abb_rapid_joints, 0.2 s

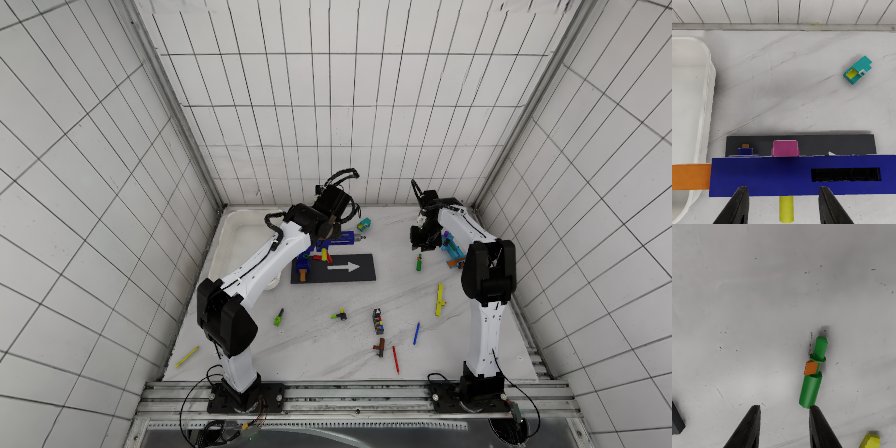R joints 6 127 109 -65 -4 16, 455 -240 82, 11 7 -99, -14 -99 -9, 29. L joints -35 102 104 -59 -24 -32, 402 99 264, 64 3 -77, 4 -100 0, 38. Camera -120 61 893, 65 0 -76, 0 -100 0
T_ROB_R: MoveAbsJ [6.0,126.8,108.9,-64.9,-3.7,16.1], vmax, fine, tool0;
T_ROB_R: g_MoveTo 28.7;
T_ROB_L: MoveAbsJ [-35.4,102.3,104.0,-58.7,-24.0,-31.8], vmax, fine, tool0;
T_ROB_L: g_MoveTo 37.6;

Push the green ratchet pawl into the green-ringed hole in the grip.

T_ROB_R: MoveAbsJ [4.7,133.1,116.8,-71.5,-0.5,19.6], vmax, fine, tool0;
T_ROB_R: g_MoveTo 29.5;
T_ROB_L: g_MoveTo 37.8;
